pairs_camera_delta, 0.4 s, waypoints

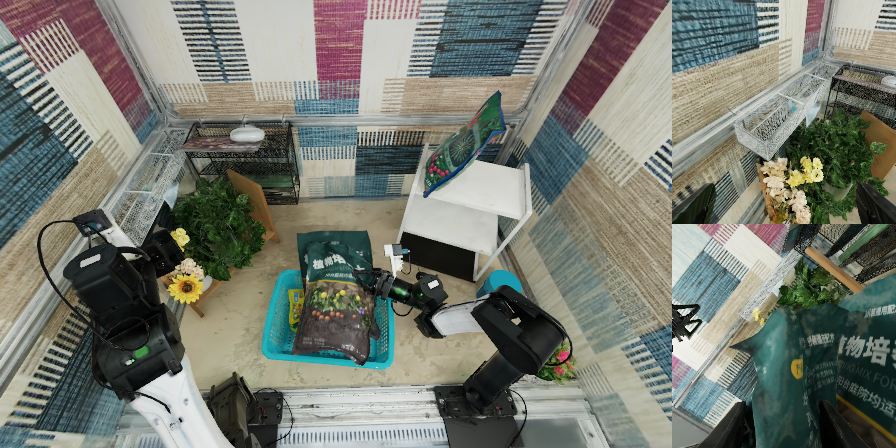R 58 133 766, -93 -37 10, 9 4 100, 52. L -373 34 516, -54 -50 68, 83 -43 34, 94. Camera 895, -1 -63 -78

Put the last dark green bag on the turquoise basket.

R: position x=+1 y=+2 z=-2 rotation rx=+2.5 ry=-1.1 rz=-1.2 grip=-40 | L: position x=+0 y=+0 z=+0 rotation rx=-0.1 ry=+0.0 rz=+0.0
